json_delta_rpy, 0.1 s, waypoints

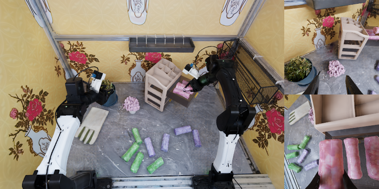R 428 -204 272, 18 63 -76, 75 -58 -31, 29. L 367 216 345, 77 -54 -35, -57 -82 0, 45. Camera -140 63 885, 65 -2 -76, -2 -100 1

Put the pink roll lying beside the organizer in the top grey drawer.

{"right": {"position": {"x": 9.7, "y": 7.4, "z": -0.8}, "rotation": {"roll": 3.8, "pitch": 0.3, "yaw": 0.0}, "grip": 0.00}, "left": {"position": {"x": 0.7, "y": 0.6, "z": 0.6}, "rotation": {"roll": 0.0, "pitch": 0.2, "yaw": 0.2}}}
